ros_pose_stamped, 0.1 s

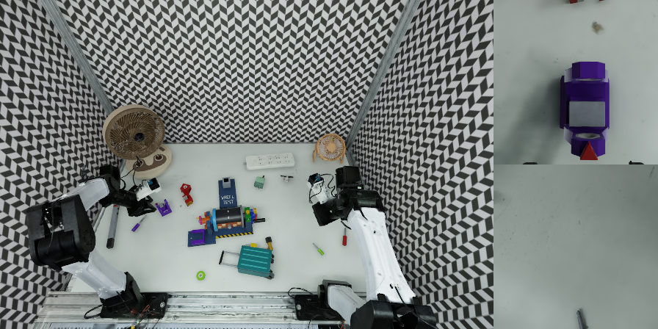R 248 -287 186, 38 18 -91, 43 -90 0, 0. L 333 330 77, 27 -42 -87, -86 -51 -2, 44. Camera -114 -60 871, 64 1 -77, 1 -100 -1
right_pose: {position: {x: 0.2481, y: -0.2875, z: 0.1861}, orientation: {x: -0.953, y: -0.214, z: -0.208, w: 0.048}}
right_gripper: {position: 0.0000}
left_pose: {position: {x: 0.3335, y: 0.3299, z: 0.0768}, orientation: {x: 0.837, y: -0.482, z: 0.230, w: 0.119}}
left_gripper: {position: 0.0440}

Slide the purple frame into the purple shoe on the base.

right_pose: {position: {x: 0.2481, y: -0.2875, z: 0.1860}, orientation: {x: -0.953, y: -0.214, z: -0.208, w: 0.048}}
left_pose: {position: {x: 0.3375, y: 0.3180, z: 0.0543}, orientation: {x: 0.834, y: -0.487, z: 0.224, w: 0.128}}
left_gripper: {position: 0.0444}
